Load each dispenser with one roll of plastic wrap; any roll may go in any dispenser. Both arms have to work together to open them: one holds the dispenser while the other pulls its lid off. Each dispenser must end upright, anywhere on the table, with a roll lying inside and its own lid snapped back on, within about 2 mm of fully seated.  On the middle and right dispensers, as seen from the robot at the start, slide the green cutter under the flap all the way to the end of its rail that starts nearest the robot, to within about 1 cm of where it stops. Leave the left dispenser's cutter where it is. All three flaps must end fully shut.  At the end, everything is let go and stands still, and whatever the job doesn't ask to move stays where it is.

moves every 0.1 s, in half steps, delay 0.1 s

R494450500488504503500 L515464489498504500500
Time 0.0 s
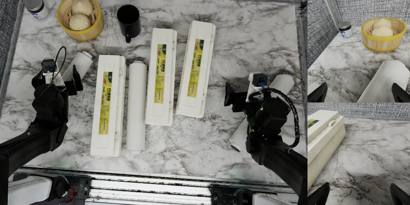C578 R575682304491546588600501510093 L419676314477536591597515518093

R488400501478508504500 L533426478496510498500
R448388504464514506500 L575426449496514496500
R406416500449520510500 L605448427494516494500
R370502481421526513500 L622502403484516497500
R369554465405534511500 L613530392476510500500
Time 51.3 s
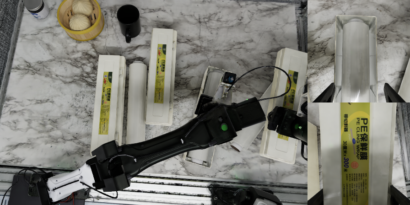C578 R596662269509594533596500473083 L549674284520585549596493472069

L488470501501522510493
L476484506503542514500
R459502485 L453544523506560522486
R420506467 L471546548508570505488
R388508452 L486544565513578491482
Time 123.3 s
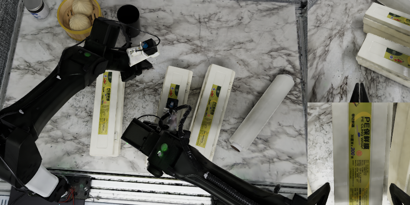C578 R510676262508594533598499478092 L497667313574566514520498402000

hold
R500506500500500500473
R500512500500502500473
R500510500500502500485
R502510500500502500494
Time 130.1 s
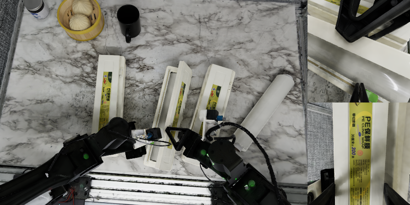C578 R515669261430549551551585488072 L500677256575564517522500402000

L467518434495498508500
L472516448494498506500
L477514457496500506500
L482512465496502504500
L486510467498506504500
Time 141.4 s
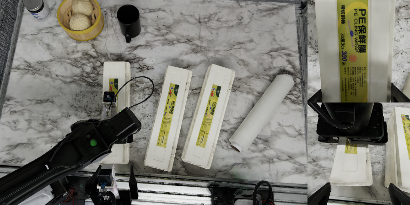C578 R474672234501555583600496502089 L468680267499594533600501500083

R471586492535486512500 L496502498
R472562498533488516500 L496502498
R472536500529490518500 L496502498
R474522498525492516500 L496502498
R482508497519494515500
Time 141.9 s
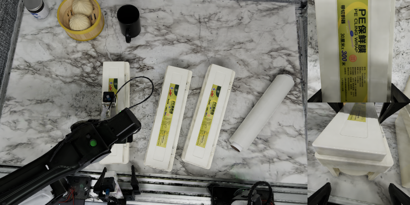C578 R472691232495542591599492509089 L468681267499594534600501501083

R488496499515496511500
R494490500511498509500
R496488500509498507500
R496490500509498507500
R498490500508498505500
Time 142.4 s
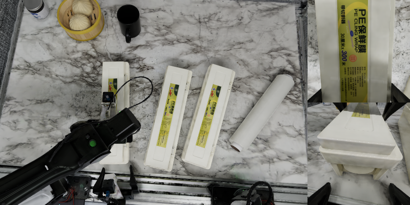C578 R470692232492538592599495510089 L467681267499594534600501501083

R498490498506498506500
R498492498
R498494498
R498496500
R500496500
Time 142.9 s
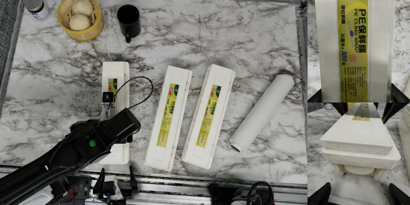C578 R470692232491535593599497511089 L467681267499594534600501501083

hold
hold
hold
R498496500
hold
R500496500
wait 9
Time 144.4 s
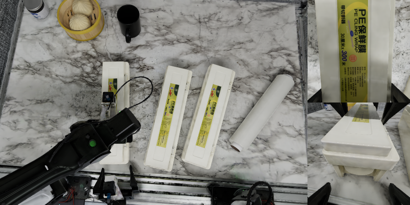C578 R470691232490534593599497511089 L467681267499594534600501501083

hold
R497504510500504500500
R496506522500508500500
R495508540500512502500
R496510554500516502500
R498518558500518500500
R496522552500516500500
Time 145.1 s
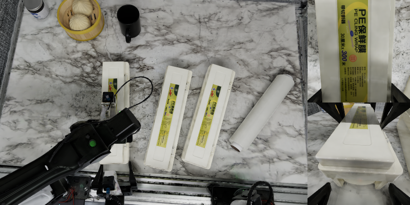C578 R470690237494534594600501506089 L467681267499594534600501501083

R496526530500510496500
R501526518500506494500
R503524514502504494500
R503522512502502494500
R503522512502502494500
R503522512502502494500
R503520510502502494500
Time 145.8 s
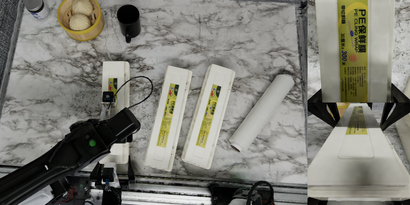C578 R469691241498535594600503501089 L467681267499594534600501501083

R500514504
R498506500
R496498496
R498494496
R500496498
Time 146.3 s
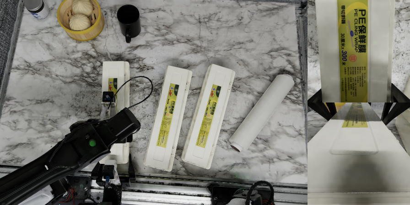C578 R469693243500535594600501500089 L467681267499594534600500501083

hold
R502498500500500498478
R502498500500500498478
R500498500500500500484
R500498500500500500484
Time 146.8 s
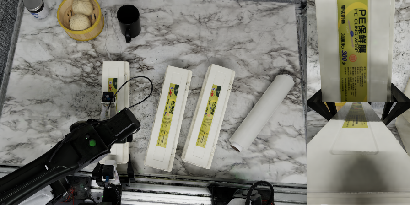C578 R469693243500535594600500500084 L467681267499594534600501501083

R504512498496500498484 L507486508504500496490
R508526495492502495490 L513472517510500493490
R512540493485502493490 L520458525513500491490
R515552491481502491490 L526444534519498487490
R515552489481502491490 L526444534519498487490
R513552489481502491490 L526446534519498487490
R513552489481502491490 L513450517508500493490
R515552489481502491490 L500454504498500500490
R508524493492500497490 L502456504
R502496498502500500490 L504458506
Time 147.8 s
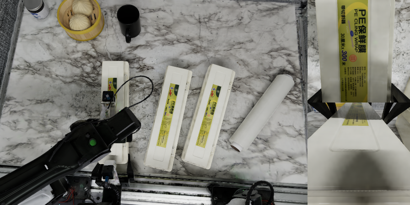C578 R469693243499535594600501500084 L467680267498594534600502501083

R504496502500500498514 L505466508
R504498504500500498510 L507468510506502496490
R507496481500496496508 L507460510506502496490
R507494459500490496500 L513448513507502491490
R506488445500486498500 L513452513507502491490
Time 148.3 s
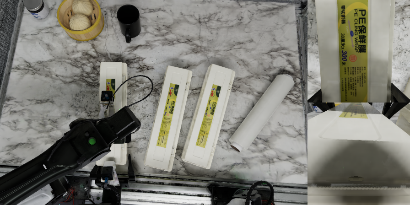C578 R468693242499535594600500501092 L466678266496595531600504502083

R505482433500482498500 L511460515507502491490
R505476452498488502500 L513468517509502491490
R502472476498494506500 L515470517509502489490
R502474496499500508500 L517470517511502489490
R504480502498500506500 L519470519511500487490
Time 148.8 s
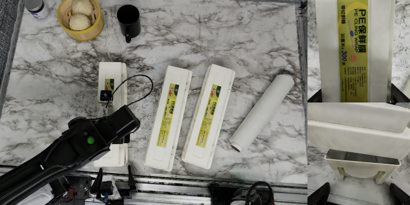C578 R468693232491534594599496511092 L465676265494596529600506501083

R504484502498500506500 L517474517509500489490
R504484502498502506500 L513482513507500491490
R498484500499502508500 L509492509506500496490
R496488500498500506500 L506498506
R498494500 L504500506
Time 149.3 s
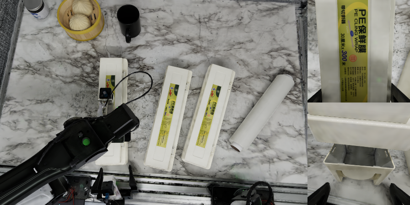C578 R469691232491534594599497511092 L467672267498595532600502501083

L502500504
hold
R502506500
R502506500
R500504500
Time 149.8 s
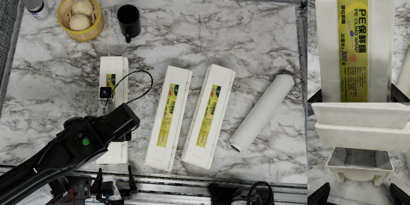C578 R469690232490534593599499511092 L467672268499594533600501501083

hold
hold
L488462499
L476424500
R500448494476506498500 L428428501
R501392490454512497500 L380454498
